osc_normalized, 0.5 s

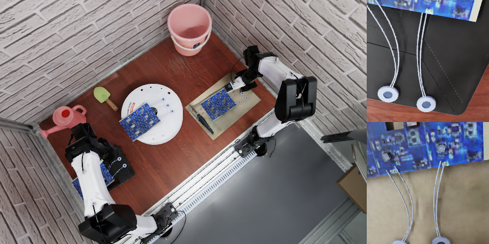R 255 -435 52, 2 9 -100, 97 -24 0, 35. L 376 264 113, 1 0 -100, 98 18 1, 36. Camera 145 41 918, 17 -14 -98, -63 -78 0

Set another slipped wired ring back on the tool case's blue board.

[0.000, 0.000, 0.000, 0.000, 0.000, 0.000, 0.21, -0.004, 0.001, -0.147, 0.000, -0.001, 0.000, 0.20]
